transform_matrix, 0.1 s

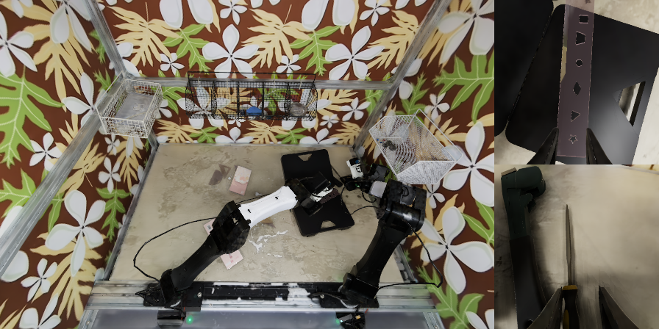R 505 -441 21, 73 20 -65, 28 -96 1, 37. L 316 -217 95, 27 -44 -85, -87 -49 -2, 28. Camera -103 56 882, 63 0 -78, 1 -100 1
right matrix: 0.627 0.275 0.729 0.505 0.186 -0.961 0.202 -0.441 0.756 0.009 -0.654 0.021; gripper: 0.037
left matrix: 0.411 -0.871 0.269 0.316 -0.749 -0.491 -0.445 -0.217 0.519 -0.018 -0.854 0.095; gripper: 0.028

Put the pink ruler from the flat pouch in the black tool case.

right matrix: 0.648 0.275 0.710 0.501 0.180 -0.961 0.208 -0.436 0.740 -0.007 -0.673 0.002; gripper: 0.036
left matrix: 0.390 -0.895 0.217 0.310 -0.795 -0.446 -0.412 -0.220 0.465 -0.012 -0.885 0.043; gripper: 0.000
